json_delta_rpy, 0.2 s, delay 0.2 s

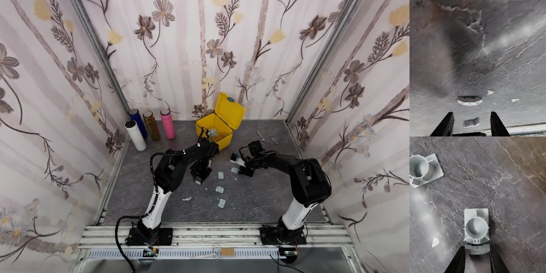R 329 -157 22, 17 40 -90, 92 -40 -1, 28. L 266 86 33, -30 17 -94, -49 -87 0, 41. Camera -131 62 897, 63 -1 -77, -1 -100 1

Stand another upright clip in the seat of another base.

{"right": {"position": {"x": 0.9, "y": 0.3, "z": 0.5}, "rotation": {"roll": 0.0, "pitch": -0.2, "yaw": -0.2}, "grip": 0.23}, "left": {"position": {"x": 1.4, "y": 0.6, "z": -4.9}, "rotation": {"roll": -0.3, "pitch": -0.3, "yaw": 0.0}}}
